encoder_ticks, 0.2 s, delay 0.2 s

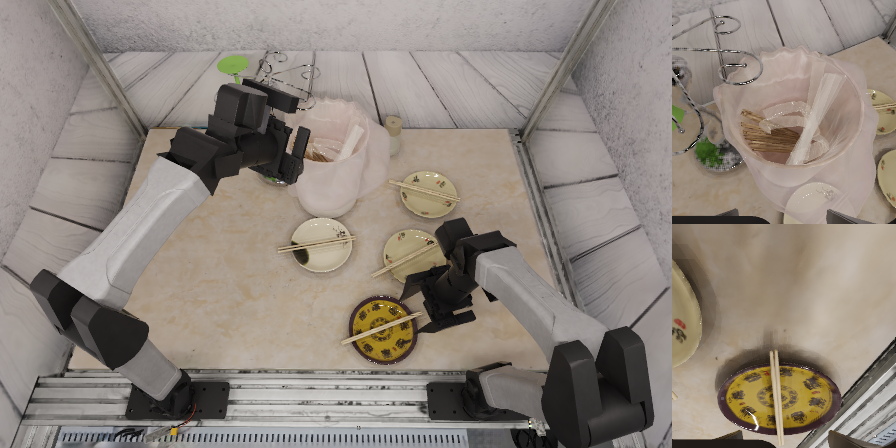R joints 15 75 46 -63 -15 85, 157 -173 86, -10 25 -96, -94 -34 1, 72. L joints -29 98 104 -45 0 0, 397 87 282, 68 -37 -63, -48 -88 0, 74. Camera -82 -18 866, 51 0 -86, 0 -100 0
2214,2907,2576,1332,1873,3011,72,1722,3159,3227,1531,2047,2046,74

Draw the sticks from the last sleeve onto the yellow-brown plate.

2239,2876,2614,1277,1911,3038,74,1780,3124,3252,1446,2042,2042,74
